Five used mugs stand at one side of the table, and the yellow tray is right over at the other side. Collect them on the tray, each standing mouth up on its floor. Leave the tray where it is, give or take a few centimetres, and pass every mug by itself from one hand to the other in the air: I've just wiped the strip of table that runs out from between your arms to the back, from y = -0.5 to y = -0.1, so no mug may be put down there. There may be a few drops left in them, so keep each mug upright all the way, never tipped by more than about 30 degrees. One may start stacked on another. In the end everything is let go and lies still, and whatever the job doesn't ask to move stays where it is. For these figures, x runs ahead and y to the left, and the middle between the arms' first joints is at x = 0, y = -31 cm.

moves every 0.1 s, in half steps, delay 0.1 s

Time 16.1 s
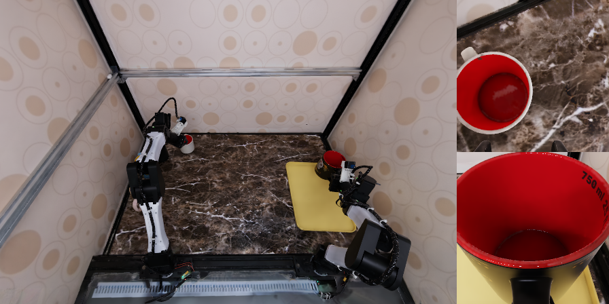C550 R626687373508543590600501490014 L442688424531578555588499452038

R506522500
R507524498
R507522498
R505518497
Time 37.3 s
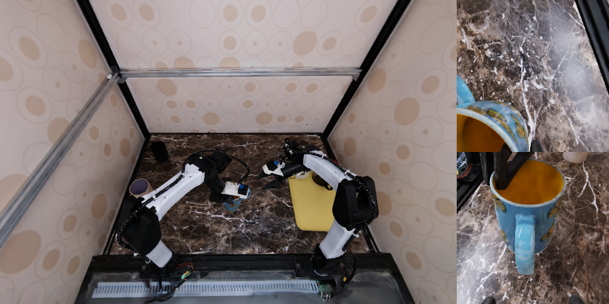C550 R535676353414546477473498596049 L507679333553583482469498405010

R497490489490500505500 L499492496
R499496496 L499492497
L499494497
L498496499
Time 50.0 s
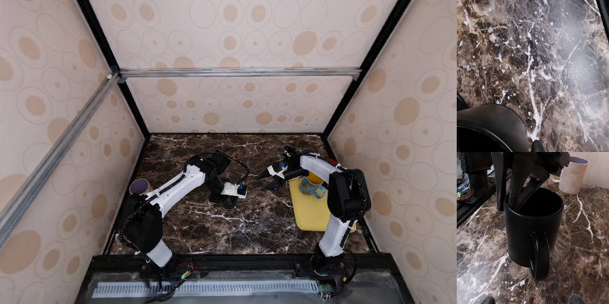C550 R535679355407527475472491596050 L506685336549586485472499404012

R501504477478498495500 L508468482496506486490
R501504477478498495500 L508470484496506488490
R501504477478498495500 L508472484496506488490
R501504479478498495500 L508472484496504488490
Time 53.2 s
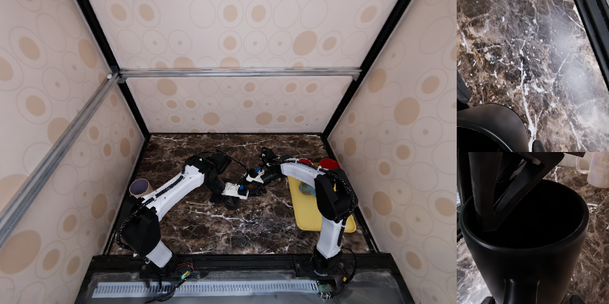C550 R515687347414534462460503592050 L507681333554582482469500405012

R504490495507502498500
R504488495507502498500
R504488495506502500500
R504488495506502500500
R504490495506502500460
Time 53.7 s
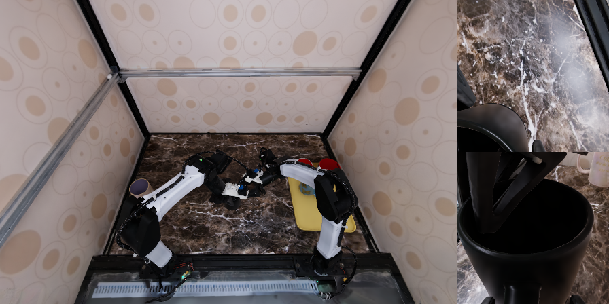C550 R514687347414534462460503592050 L507681333554582482469500405012

R503488497506502500460
R503488499506500500468
R500490500504500501487 L506500500
R498492499502500501487 L504500499
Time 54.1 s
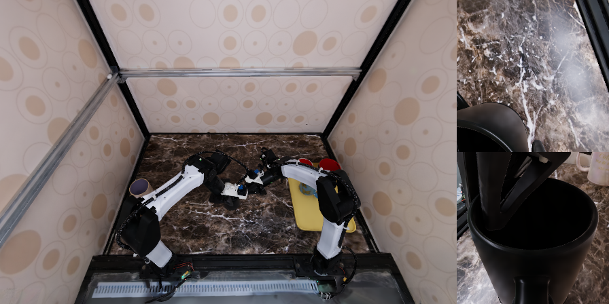C550 R515687347414536463461501592014 L507681333553583482470499405012

R498492499501500503487 L504500499
R498492499 L504500501501502498527
R499492497 L504500501501502498527
R499492497 L500502494497502501521
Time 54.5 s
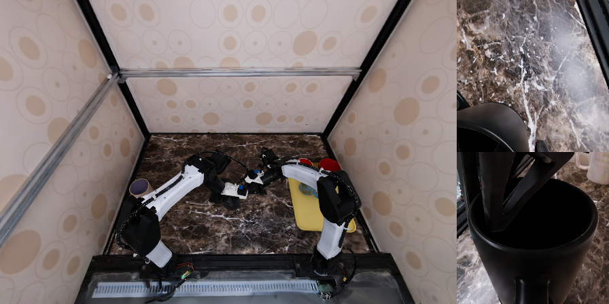C550 R515687347415538464462501592014 L507681334554582484470501405036

R499490497 L491504482492502506500
R499488497 L485480480487500506500
R499488497 L484456478485500506500
R495488503 L470434490490486499500
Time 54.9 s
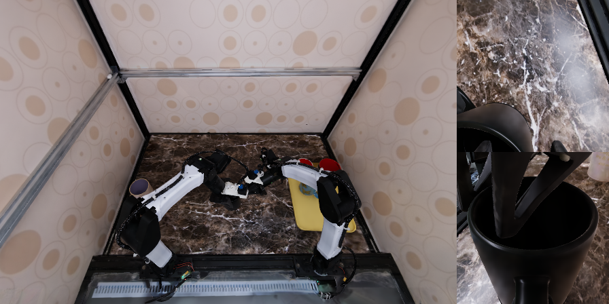C550 R515687347415538464462501592014 L507678334554582483469500405037

R493488508500502506490 L454426498494474492500
R513480506498514506490 L417458496494456485500
R532470506498526506490 L398480491496446480500
R577458490496544505490 L383510478494442481513
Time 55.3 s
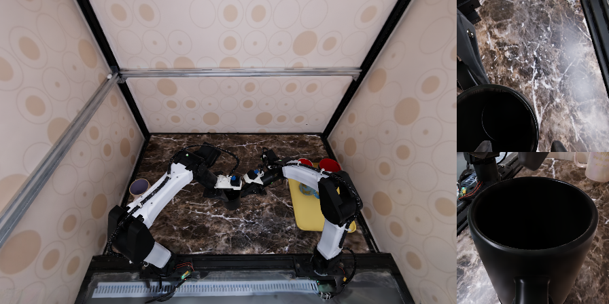C550 R517686345413537467465503594014 L497670335563578495488503401037

R609448488496558505490 L387522479494442481513
R630452482494564504490 L391526481494444481507
R633460479493564502490 L393528479496448480500
R627472479494562500490 L396526478501450479500
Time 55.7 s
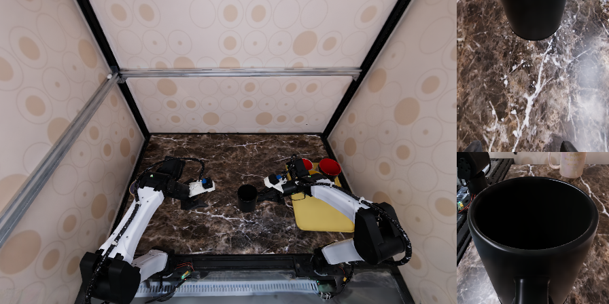C550 R538677338406534495496504600014 L476674333568571518523502403050

R626482474492560499490 L398526477504452480500
R622484475493558502490 L400526477506452481500
R619484476495556503490 L404526479508454482500
R617482484501554504490 L403526482510454482500
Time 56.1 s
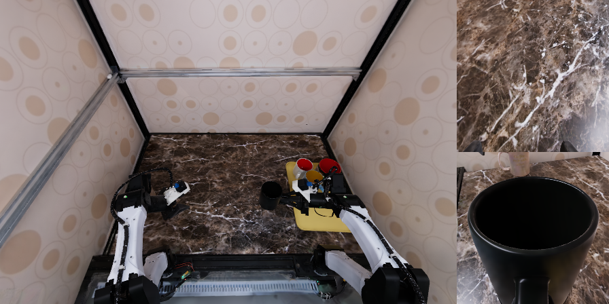C550 R560672335411534531534502594014 L455678333562564546556506417050

R613476489504552508490 L401526486512452483500
R620468502508554507490 L396526489514448484500
R624458514513556504490 L392526489514446484500
R636460522513560506490 L387526492514442484500
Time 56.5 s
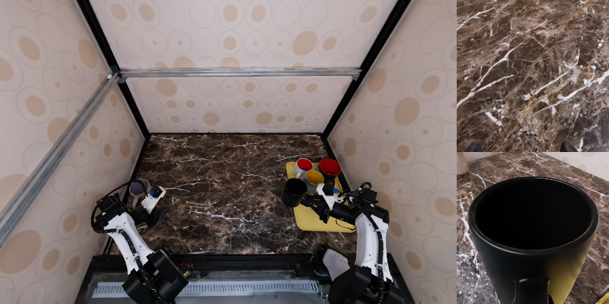C550 R582670336430534562566499575014 L434682332544557569581508442050

R644466524510562509490 L379524496518440485500
R654464526510566509490 L377524495520438485500
R664462527510568509490 L373522494521436486500
R665464523513566506490 L391520493520442485500
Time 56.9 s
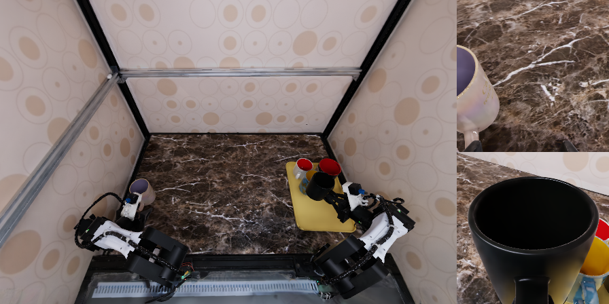C550 R606669338458533584589499545014 L412687330518550585597507475050

R664462521516564501490 L406516492517450487500
R642484516519554494490 L439516494513464485500
R621510511518544489490 L464516494509474484500
R592554509515532488490 L491514497505486485500
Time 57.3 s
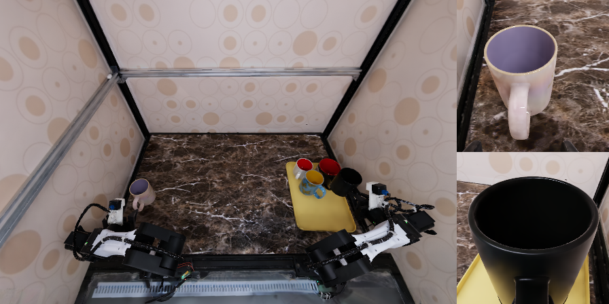C550 R626668339486528595599496515014 L400689328500544590600506497050

R575578508511522485490 L505512497503494486500
R553596505507514485490 L511508499500498487500
R541602503504510487490 L513508498500500487500
R529588501499506496490 L513508498500500487500
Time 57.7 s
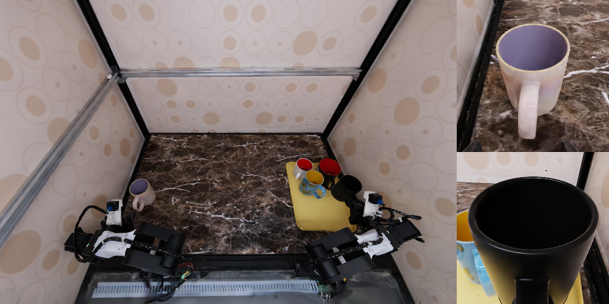C550 R629685339492526596600500508014 L399689328498543590600505499050

R518574497497506503490 L513510498500500487500
R523536499497506497490 L513508498500500487500
R523516499499504491490 L513508498500500487500
R525504502499504489490 L511508497502500488500
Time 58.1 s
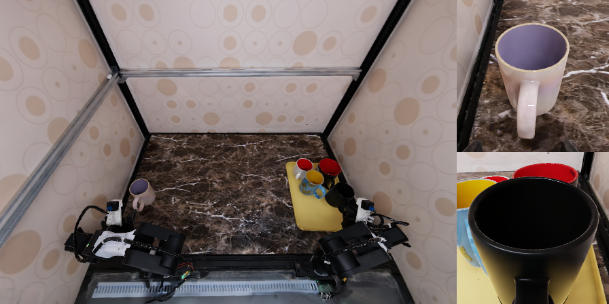C550 R628694339491527596600505508014 L400690328499543590600503499050

R525504502499504491490 L509506499501500492500
R525504502499504491490 L506504500
R523506501499504491490 L504502499
R521504501498504493490
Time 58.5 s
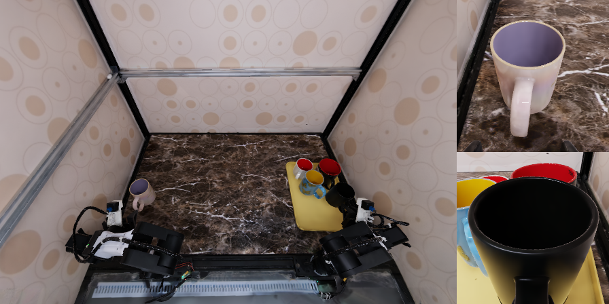C550 R629695339491527596600505508014 L401691328501543590600499500050

R517500499499504491490
R513498500500504494490
R508496501
R504498501
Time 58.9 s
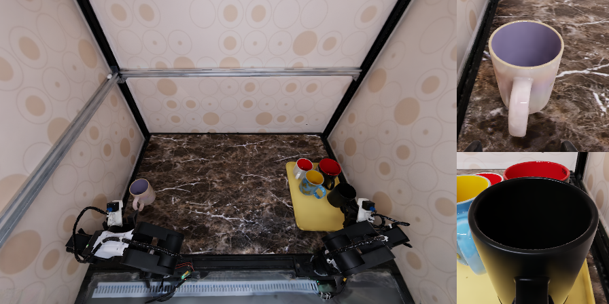C550 R631695339494527596600501506014 L401691328501543590600499499050

hold
hold
hold
hold
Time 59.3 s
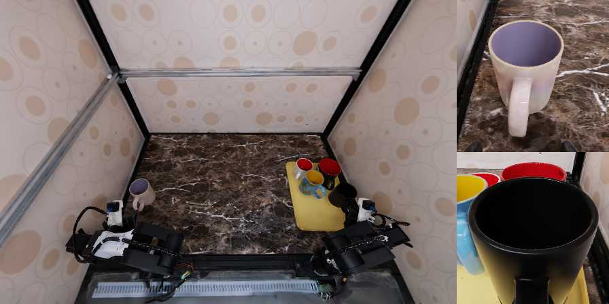C550 R632695339494527596600501506014 L401691328501543590600500499050

hold
R500522494496496492490 L473504518502490507500
R503544491491492482490 L448508537504480512500
R507556492492494485490 L450516557506480515500
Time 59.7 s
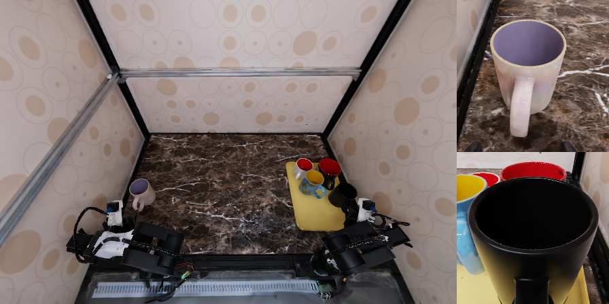C550 R632697339494528596600499506014 L401692330500542591600499501050

R509554497497498489490 L450514568505480516500
R504546499500498494490 L460516571504484514500
R497544497500498500490 L468520572501486509500
R491532497499498504490 L477522558498490506500
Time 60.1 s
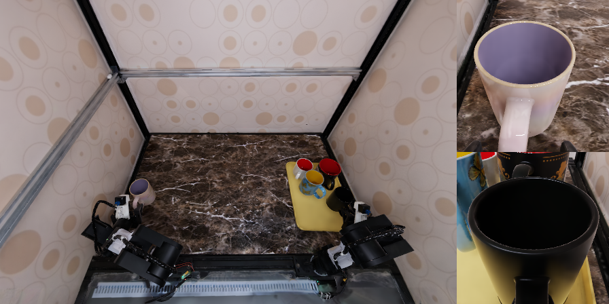C550 R632705338493531595600499507014 L402699340500541591600499500050

R489520496499498504490 L484520543496492505500
R487510496 L482510523498492506500
R489508496 L484504511498494506500
R489508496501498504537 L482500504497492508500
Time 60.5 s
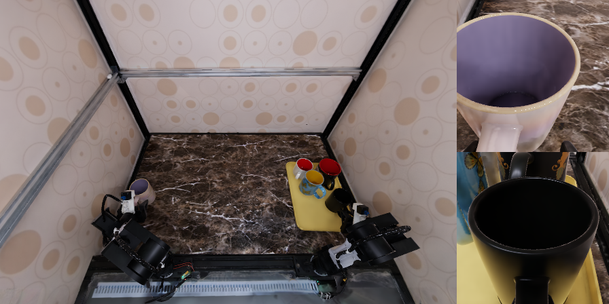C550 R632707338493531595600499507014 L403702345503542591600496499050

R489508496501500504537 L482498504497492508500
R477514494499496510528 L482498504497492508500
R463522490495494515500 L482496504497492508500
R453512476494492519500 L482496504497494508460
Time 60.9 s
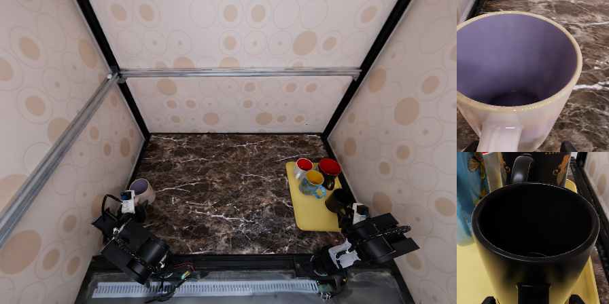C550 R632706338492530595600498509049 L403702345503542590600496499050

R447498463495492522500 L482496504497494508460
R459478457497494516500 L489500503497494503469
R468462458499492508500 L494506498495494496484
R468456458500492513500 L499490496494494494484
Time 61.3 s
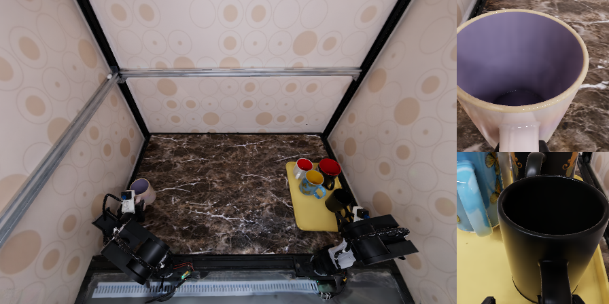C550 R631704332492531595600498509049 L402703345501543590600497500017

R461454458498492520500 L503472492491494489484
R450446467493492534489 L510456495492496491490
R441438476486490542489 L516442501497500497490
R422424501474484540493 L536434512505514504490
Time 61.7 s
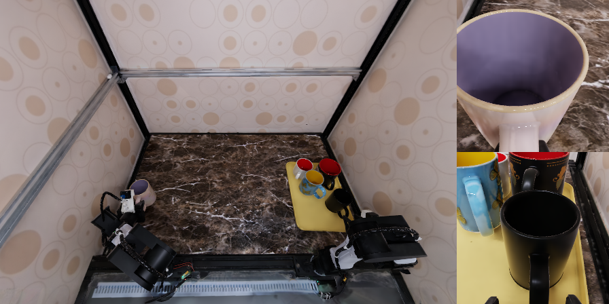C550 R631696327490531595599500510039 L405701343501549587600492504017

R407414520460480537500 L550422521510524508490
R393410538455480527500 L554422526515532511490
R394418541452486524500 L553426530519534513490
R403438538453496520500 L577428534519546513490
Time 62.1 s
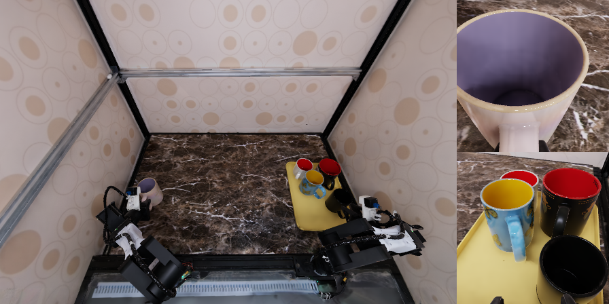C550 R618678334478542588597497526039 L414697344510551585599490494017

R418452536453506514500 L607426540522558511490
R430466534458512505500 L630416547525568513490
R442470536463518498500 L637412550530570512490
R451476534468522494500 L643414552531572508490
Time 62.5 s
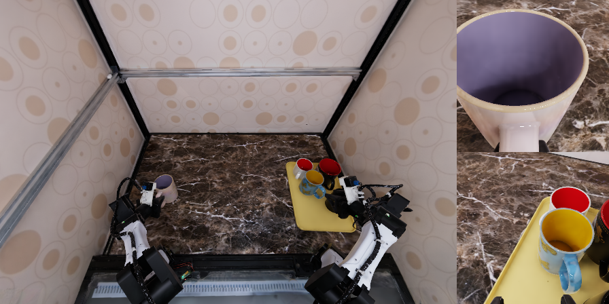C550 R598668340467554577592501539039 L434695348534552578593491465017

R456476536472524491500 L645416552532572506490
R458478539477526488500 L647420551531572502490
R455478542480528485500 L649422553532572500490
R443482546480526483500 L650426550532572498490
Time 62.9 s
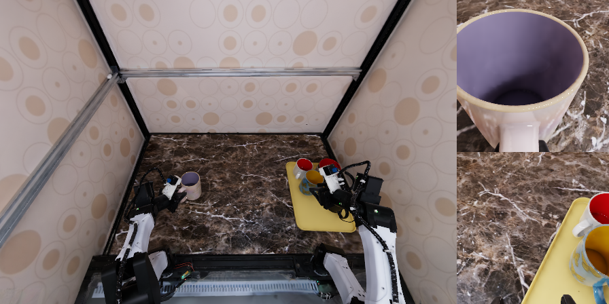C550 R582664344464565567589503545039 L459693351562552559572492432017

R429484550480526483500 L654426549532572494490
R409484552479522480500 L656430545530574491490
R394484553478518478500 L659432542527576488490
R383486548477514475500 L647430538528570484490
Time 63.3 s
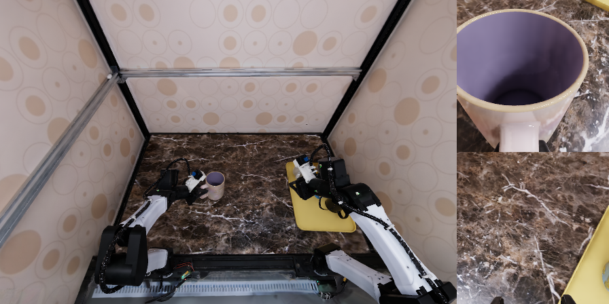C550 R560663349465576554587504550039 L483692356578553533544490411017

R381490543475510475500 L637430533525566481490
R393488538480508477500 L606432524521550480490
R401482537484506478500 L584434521519540481490
R425484534493504483500 L551438513517526480490
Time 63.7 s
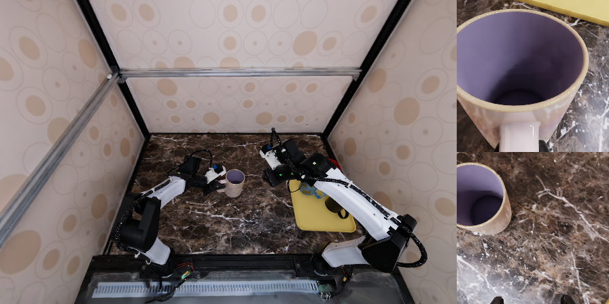C550 R535662356469586541584505554039 L500691361584552515521493403017

R443484532500504487500 L532440511517520480490
R481492519502506488500 L521442507515516480490
R503494511504508489500 L521440507515514480490
R515498507504508489500 L521440507515514480490
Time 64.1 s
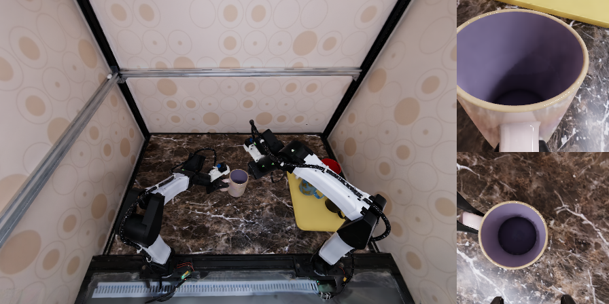C550 R526660360469587538583505555039 L502691361584552513519493402017

R517500506504508489500 L521438507516514478490
R515498507506506489500 L521438507516514478490
R514496509506506489500 L521438507518514478490
R510498509507506492500 L519442506515514480490
